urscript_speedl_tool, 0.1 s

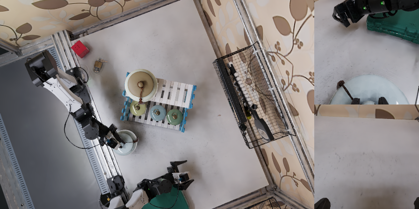R 153 1211 -267, 88 39 27, 32 -6 -95, 90. L -167 1147 -126, 70 43 -56, -63 1 -78, 19. Camera 1296, 0 100 5, 100 0 0

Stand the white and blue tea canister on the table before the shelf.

speedl(in_tool([0.000, 0.000, 0.000, 0.00, 0.00, 0.00]), a=5) # right
rq_move(0) # right
speedl(in_tool([-0.007, 0.002, 0.000, 0.00, 0.00, 0.00]), a=5) # left
rq_move(255) # left
